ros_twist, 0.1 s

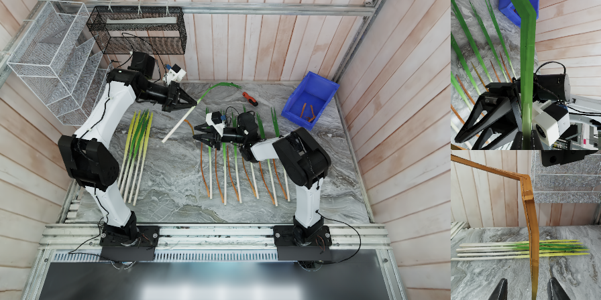R 327 70 180, 8 100 0, 100 -8 0, 31. L 374 77 284, 3 -90 -44, -23 -44 87, 8. Camera -140 -26 895, 48 -1 -88, 0 -100 1

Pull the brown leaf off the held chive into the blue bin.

right_twist: {linear: {x: 0.004, y: 0.077, z: -0.001}, angular: {x: -0.04, y: 0.01, z: 0.02}}
right_gripper: {position: 0.032}
left_twist: {linear: {x: 0.000, y: 0.000, z: 0.000}, angular: {x: 0.00, y: 0.00, z: 0.00}}
left_gripper: {position: 0.005}
